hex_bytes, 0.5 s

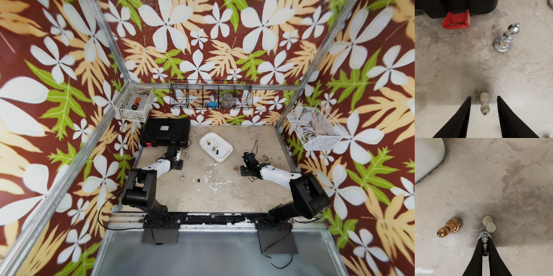R 266 862 414, -1 90 45, 100 -2 7, 12. L -195 862 456, 7 89 44, 99 0 -14, 45. Camera 895, 1 78 63, 100 -1 0

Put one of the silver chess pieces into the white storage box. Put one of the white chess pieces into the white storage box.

8007FB8057FF7FC7F8FFF7F780780B8117F87FAFFD
